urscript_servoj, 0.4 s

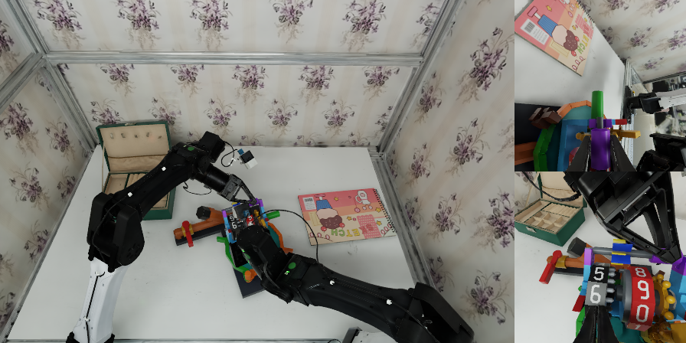R joints 53 77 43 1 21 17, 276 -26 164, 76 42 -49, 46 -89 -6, 0. L joints -28 133 122 -61 61 10, 371 -58 174, -27 -84 -46, -61 -22 76, 17. Camera -113 -62 867, 65 -1 -76, 0 -100 2
servoj([0.9225, 1.3377, 0.7466, 0.0136, 0.3653, 0.2986]) # right
rq_move(255) # right
servoj([-0.4909, 2.3160, 2.1228, -1.0637, 1.0613, 0.1815]) # left
rq_move(208) # left

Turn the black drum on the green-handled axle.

servoj([0.9208, 1.3518, 0.7497, 0.0539, 0.3738, 0.3003]) # right
servoj([-0.4904, 2.3160, 2.1228, -1.0637, 1.0599, 0.1818]) # left
rq_move(255) # left
